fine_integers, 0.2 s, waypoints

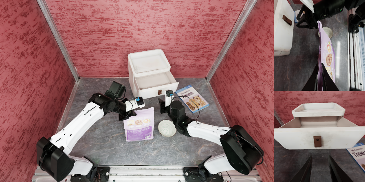R 387 -110 180, 93 26 -27, 26 -96 -1, 42. L 249 69 235, 15 -63 -76, -98 -17 -5, 12. Camera -123 60 879, 64 -1 -77, 0 -100 1
38674,-11000,18043,-23585,-3130,-17871,4178,24949,6915,23520,19876,-17088,7759,1152

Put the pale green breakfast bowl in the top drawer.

35611,-12452,15887,-23568,-4459,-15878,4182,24955,6913,23530,19896,-17082,7752,0
